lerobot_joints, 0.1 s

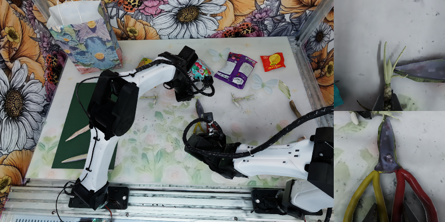R joints 65 96 34 0 39 46, 230 -70 15, 73 5 -68, 12 -99 6, 29. L joints -34 134 106 -50 13 45, 388 -6 17, 4 -29 -96, -99 -15 1, 10. Camera -20 30 702, 45 7 -89, 3 -100 -6
{"right_j1.pos": 64.8, "right_j2.pos": 96.2, "right_j3.pos": 34.2, "right_j4.pos": -0.2, "right_j5.pos": 39.2, "right_j6.pos": 46.1, "right_grip.pos": 32, "left_j1.pos": -33.8, "left_j2.pos": 133.6, "left_j3.pos": 105.6, "left_j4.pos": -50.2, "left_j5.pos": 12.8, "left_j6.pos": 45.5, "left_grip.pos": 11}

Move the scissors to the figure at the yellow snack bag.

{"right_j1.pos": 64.9, "right_j2.pos": 95.8, "right_j3.pos": 34.4, "right_j4.pos": -0.2, "right_j5.pos": 38.9, "right_j6.pos": 46.3, "right_grip.pos": 0, "left_j1.pos": -33.8, "left_j2.pos": 133.6, "left_j3.pos": 105.6, "left_j4.pos": -50.2, "left_j5.pos": 12.8, "left_j6.pos": 45.5, "left_grip.pos": 36}
